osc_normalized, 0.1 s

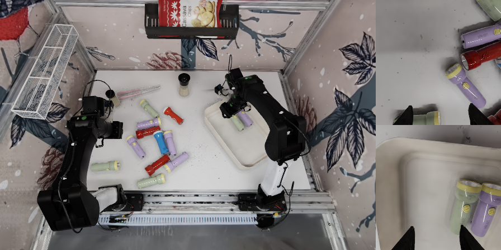R 383 -177 120, 9 7 -99, 60 -80 0, 51. L 266 330 152, 33 -1 -94, 0 -100 1, 61. Camera -90 32 911, 46 -2 -89, 0 -100 2

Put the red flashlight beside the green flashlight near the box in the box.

[0.027, 0.178, 0.024, 0.032, -0.044, 0.047, -0.31, 0.000, 0.000, 0.000, 0.000, 0.000, 0.000, -0.32]
